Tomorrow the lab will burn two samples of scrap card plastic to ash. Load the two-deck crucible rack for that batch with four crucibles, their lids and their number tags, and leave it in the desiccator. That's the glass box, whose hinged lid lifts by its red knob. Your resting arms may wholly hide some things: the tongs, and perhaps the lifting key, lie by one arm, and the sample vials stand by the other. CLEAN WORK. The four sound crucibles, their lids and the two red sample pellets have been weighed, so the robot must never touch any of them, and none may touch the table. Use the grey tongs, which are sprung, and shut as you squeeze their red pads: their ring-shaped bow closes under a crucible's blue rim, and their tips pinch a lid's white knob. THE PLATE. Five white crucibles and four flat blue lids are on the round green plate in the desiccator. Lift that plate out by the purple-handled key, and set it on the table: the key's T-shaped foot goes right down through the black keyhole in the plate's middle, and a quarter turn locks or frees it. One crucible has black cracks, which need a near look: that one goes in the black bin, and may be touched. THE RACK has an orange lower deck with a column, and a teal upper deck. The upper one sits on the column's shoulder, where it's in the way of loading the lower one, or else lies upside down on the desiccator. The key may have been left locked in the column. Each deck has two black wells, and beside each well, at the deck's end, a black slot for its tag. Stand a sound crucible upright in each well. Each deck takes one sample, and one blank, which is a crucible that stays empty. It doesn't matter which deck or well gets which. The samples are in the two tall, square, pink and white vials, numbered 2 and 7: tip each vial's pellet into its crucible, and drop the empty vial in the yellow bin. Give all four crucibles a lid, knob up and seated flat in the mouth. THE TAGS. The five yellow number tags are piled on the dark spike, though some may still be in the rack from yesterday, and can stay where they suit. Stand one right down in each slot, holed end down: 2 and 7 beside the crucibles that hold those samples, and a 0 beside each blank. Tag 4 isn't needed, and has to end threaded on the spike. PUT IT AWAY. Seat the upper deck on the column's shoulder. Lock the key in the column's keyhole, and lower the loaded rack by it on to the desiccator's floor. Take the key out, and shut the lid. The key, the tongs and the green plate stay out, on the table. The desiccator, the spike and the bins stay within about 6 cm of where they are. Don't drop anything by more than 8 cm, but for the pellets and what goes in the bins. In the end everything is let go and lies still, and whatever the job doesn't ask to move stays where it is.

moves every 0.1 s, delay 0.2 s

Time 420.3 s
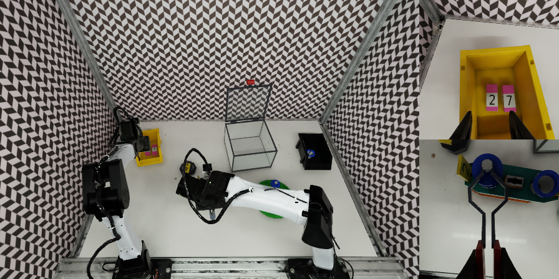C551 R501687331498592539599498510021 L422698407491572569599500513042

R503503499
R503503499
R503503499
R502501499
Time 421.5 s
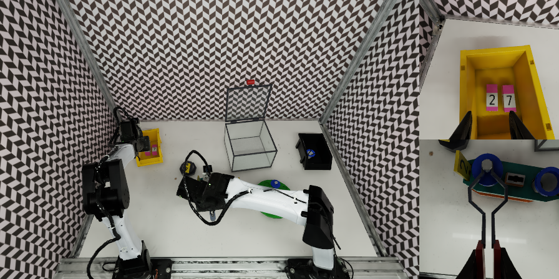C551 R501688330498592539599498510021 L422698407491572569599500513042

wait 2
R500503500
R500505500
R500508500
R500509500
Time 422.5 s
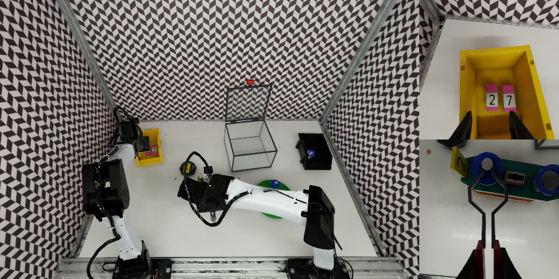C551 R501690330498592539599498510021 L422698407491572569599500513042

hold
hold
R500501500500499500506
R500501500500499500506
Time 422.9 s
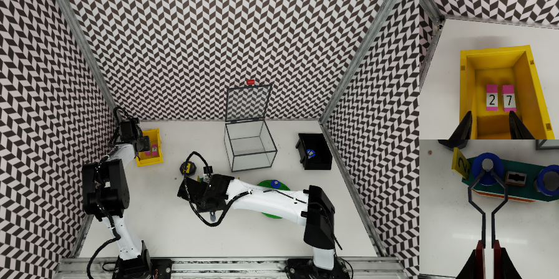C551 R501690330498592539599498510021 L422698407491572569599500513042

hold
hold
hold
hold
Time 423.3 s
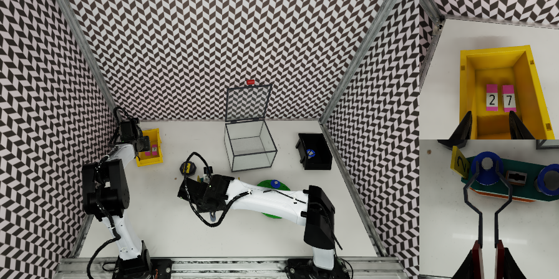C551 R501690330498592539599498510027 L422698407491572569599500513042

R500490500
R500480500
R500470499
R500463499
R514476489499501499500
R528490479499502497500
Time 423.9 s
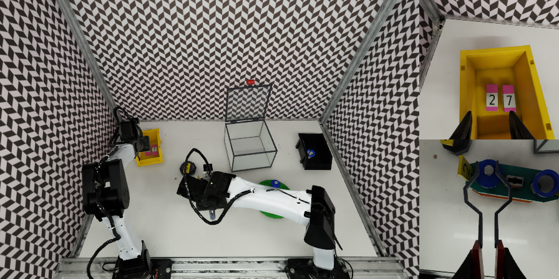C551 R500685331496592540600500510027 L422698407491572569599500513042

R538499471498503497500
R530501477499503497500
R529503482500504499500
R530508484500505499500
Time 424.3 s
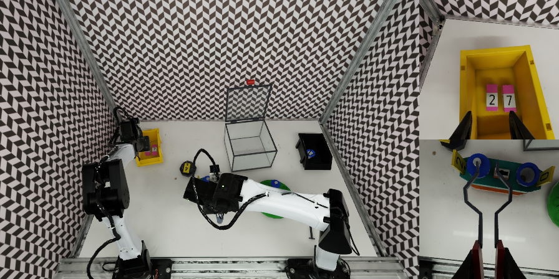C551 R508680324497592539599499511027 L422698407491572569599500513042

R538512481500505499500
R527507486500505500500
R527506490501505501500
R529509493501505501500
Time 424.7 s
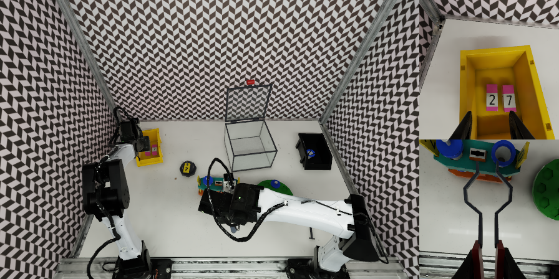C551 R519682318499592538600497508027 L422698407491572569599500513042

R538514491500505499500
R528509494500504500500
R528508499500504500500
R531512503500504500500
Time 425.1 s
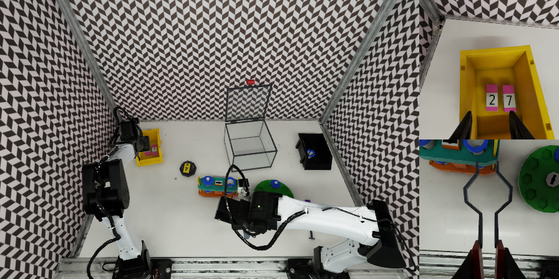C551 R530684314500592539600498505027 L422698407491572569599500513042

R540516505500505499500
R531511506500504499500
R528510511
R528513516500502498500
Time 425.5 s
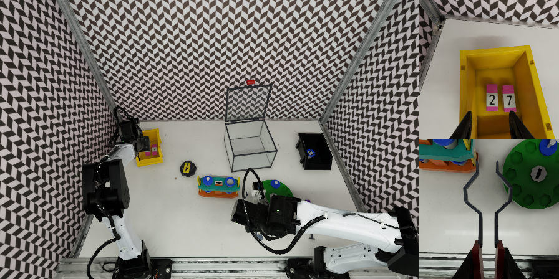C551 R541687313500592539600500501027 L422698407491572569599500513042

R536517519499502497500
R526513513
R521511516498499499500
R520513520
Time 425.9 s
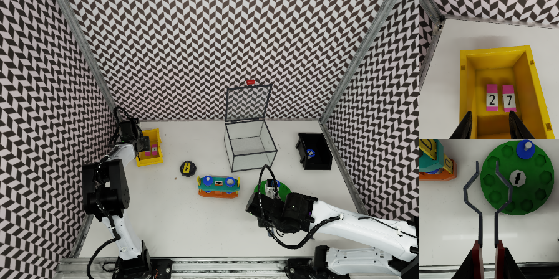C551 R552690318503591540600499495027 L422698407491572569599500513042

R526517525497499500500
R519513518498498500500
R514512520498496501500
R510512522498496501500
